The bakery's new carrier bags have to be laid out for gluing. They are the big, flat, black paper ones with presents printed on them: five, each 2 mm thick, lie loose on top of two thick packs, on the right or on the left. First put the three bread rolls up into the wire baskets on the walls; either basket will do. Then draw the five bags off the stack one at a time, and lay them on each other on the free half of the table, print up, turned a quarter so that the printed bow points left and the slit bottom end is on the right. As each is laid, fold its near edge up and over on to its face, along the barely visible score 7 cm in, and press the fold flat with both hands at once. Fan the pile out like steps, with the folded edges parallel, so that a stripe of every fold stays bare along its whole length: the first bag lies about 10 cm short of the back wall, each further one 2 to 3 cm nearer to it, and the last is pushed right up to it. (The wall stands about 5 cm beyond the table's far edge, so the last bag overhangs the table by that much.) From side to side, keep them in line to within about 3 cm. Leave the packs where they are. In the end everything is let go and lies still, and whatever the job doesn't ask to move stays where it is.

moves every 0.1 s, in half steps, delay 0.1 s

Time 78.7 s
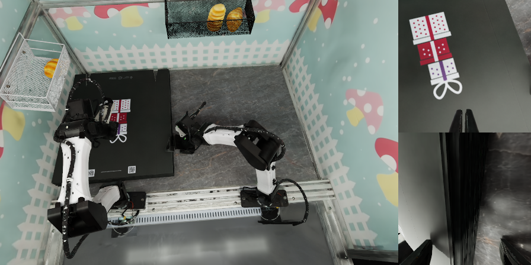C563 R473734351439579494579561511072 L417693360512585552598499479000

R596544472496502470500
R595542480496502470500
R595538486496502470500
R593534490496502470500
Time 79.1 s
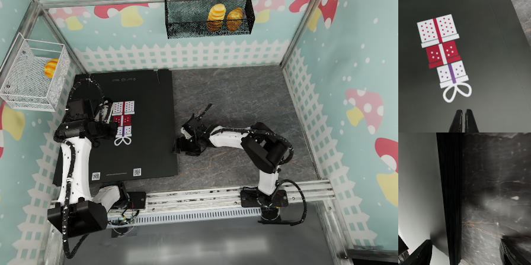C563 R480734349440580494579560511072 L417693360512585552598499479000

R593530492496504470500
R579504491496502474500
R563478490497502478500
R551454489497502484500
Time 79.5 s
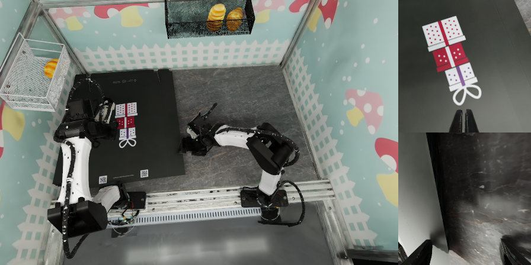C563 R487734349445583493583556509072 L417693360512585552598499479000

R536430496501500490500
R521410513504500500500
R508394529507500508500
R496412556507498518500
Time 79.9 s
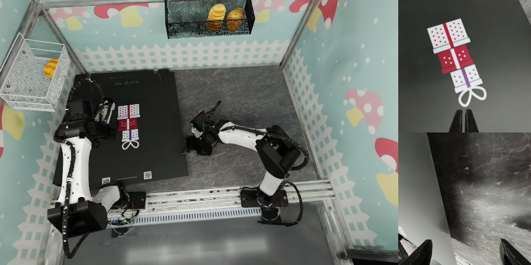C563 R493727347450586491586551506072 L417693360512585552598499479000

R489436573504496526500
R483458581502496530500
R477478583500494530500
R471480584500490534500
